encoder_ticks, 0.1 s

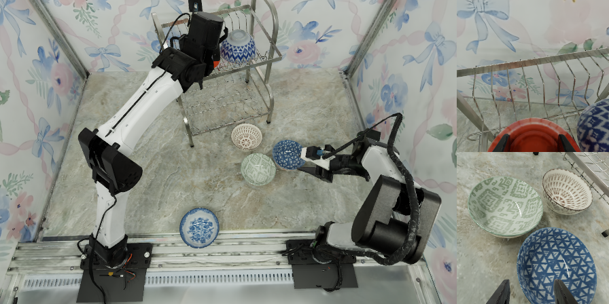R joints -24 80 44 -52 -56 -106, 250 -264 112, 35 74 -58, 94 -24 25, 38. L joints -36 122 133 -38 -39 -18, 525 46 351, 93 8 -36, 9 -100 1, 39. Camera -105 -19 836, 48 -2 -88, -2 -100 1
1780,2953,2545,1457,1416,843,38,1636,3437,3561,1617,1605,1839,39

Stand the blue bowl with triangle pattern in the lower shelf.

1812,2941,2518,1529,1419,907,38,1636,3437,3561,1617,1604,1839,34
